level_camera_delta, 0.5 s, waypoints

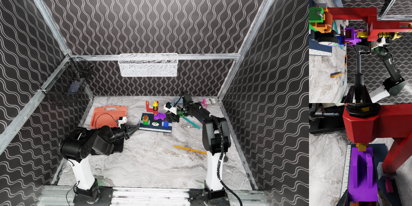R 60 747 527, -85 51 11, 14 1 99, 36. L -134 730 434, 92 0 40, 0 -100 0, 11. Camera 870, -2 75 66, 100 3 0

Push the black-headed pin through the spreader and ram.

R496499499500500500464 L500501500499500500489
